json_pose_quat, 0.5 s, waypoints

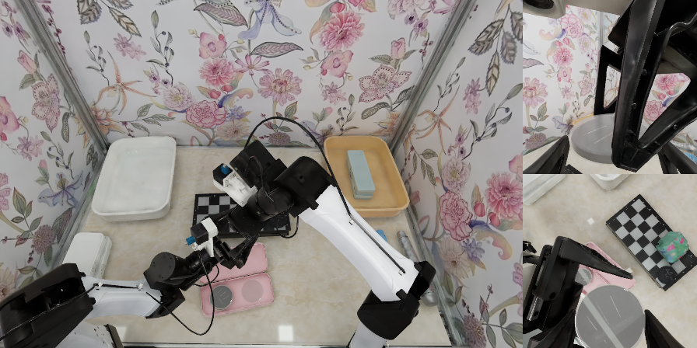R 237 -17 313, 29 39 -88, 80 -60 0, 62. L 235 -14 283, 56 -75 36, -81 -59 2, 82. Camera -128 -48 898, 64 -1 -77, 0 -100 1
{"right": {"position": [0.237, -0.017, 0.313], "rotation": [0.113, -0.866, -0.434, -0.222], "gripper": 0.062}, "left": {"position": [0.235, -0.014, 0.283], "rotation": [0.376, 0.509, -0.250, 0.733], "gripper": 0.082}}

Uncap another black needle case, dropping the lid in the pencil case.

{"right": {"gripper": 0.048}, "left": {"position": [0.235, -0.015, 0.289], "rotation": [0.379, 0.505, -0.245, 0.736]}}
